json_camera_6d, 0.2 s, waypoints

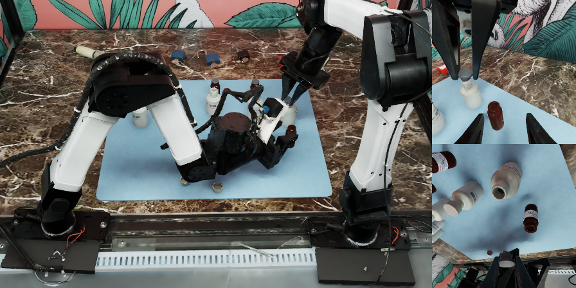R 164 -104 1115, -33 69 65, 76 60 -25, 17. L 153 -27 1101, 77 -33 55, 62 60 -51, 47. Camera 862, 0 -69 -72
{"right": {"position": [0.164, -0.104, 1.115], "rotation": [0.560, -0.407, 0.722, 0.760, 0.600, -0.250], "gripper": 0.017}, "left": {"position": [0.153, -0.027, 1.101], "rotation": [0.165, -0.727, -0.666, 0.617, 0.603, -0.506], "gripper": 0.047}}

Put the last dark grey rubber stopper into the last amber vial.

{"right": {"position": [0.180, -0.068, 1.124], "rotation": [0.711, -0.297, 0.638, 0.683, 0.510, -0.523], "gripper": 0.000}, "left": {"position": [0.150, -0.030, 1.120], "rotation": [0.132, -0.764, -0.632, 0.682, 0.532, -0.501], "gripper": 0.048}}
